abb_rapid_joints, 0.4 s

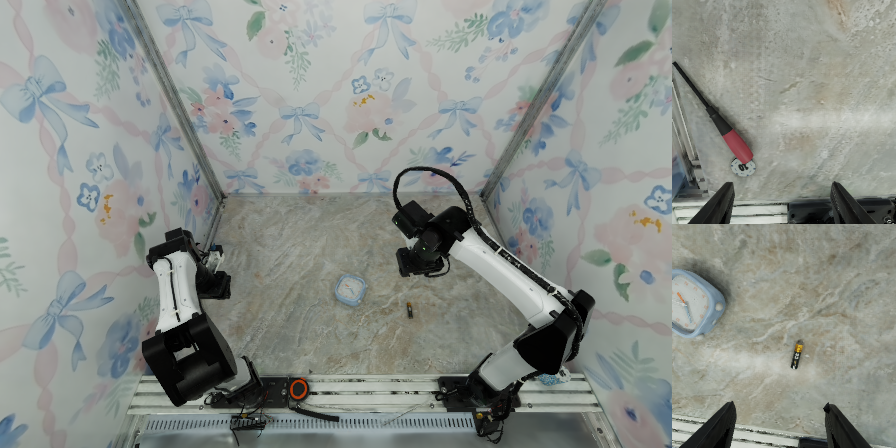R joints 38 91 94 -82 6 27, 259 -131 212, 19 2 -98, 16 -99 1, 54. L joints 30 80 68 -74 4 30, 219 414 145, 9 -2 -100, -3 -100 2, 62. Camera -122 73 875, 63 0 -77, 0 -100 0
T_ROB_R: MoveAbsJ [38.1,91.3,94.0,-82.2,5.8,26.8], vmax, fine, tool0;
T_ROB_R: g_MoveTo 53.8;
T_ROB_L: MoveAbsJ [29.8,79.6,68.4,-74.2,4.1,30.3], vmax, fine, tool0;
T_ROB_L: g_MoveTo 61.9;

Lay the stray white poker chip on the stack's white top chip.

T_ROB_R: MoveAbsJ [38.1,91.3,94.0,-82.2,5.9,26.8], vmax, fine, tool0;
T_ROB_R: g_MoveTo 52.6;
T_ROB_L: MoveAbsJ [39.3,77.7,59.3,-68.7,3.1,44.7], vmax, fine, tool0;
T_ROB_L: g_MoveTo 58.5;
